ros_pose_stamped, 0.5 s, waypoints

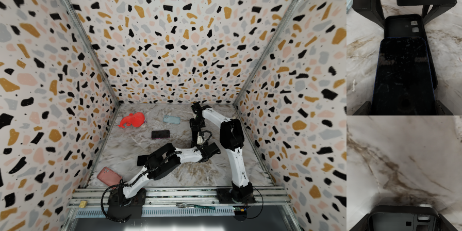R 469 -143 18, 15 1 -99, 2 -100 -1, 74. L 318 -134 35, 78 -4 -62, -6 -100 0, 71. Camera -54 61 794, 64 -2 -77, -1 -100 1
right_pose: {position: {x: 0.4691, y: -0.1433, z: 0.0184}, orientation: {x: -0.997, y: -0.008, z: -0.073, w: 0.004}}
right_gripper: {position: 0.0744}
left_pose: {position: {x: 0.3179, y: -0.1343, z: 0.0347}, orientation: {x: 0.899, y: -0.026, z: 0.437, w: 0.012}}
left_gripper: {position: 0.0712}

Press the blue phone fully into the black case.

right_pose: {position: {x: 0.4716, y: -0.1496, z: 0.0157}, orientation: {x: -0.997, y: -0.003, z: -0.075, w: -0.001}}
right_gripper: {position: 0.0566}
left_pose: {position: {x: 0.3211, y: -0.1279, z: 0.0417}, orientation: {x: 0.890, y: -0.009, z: 0.456, w: -0.008}}
left_gripper: {position: 0.0563}
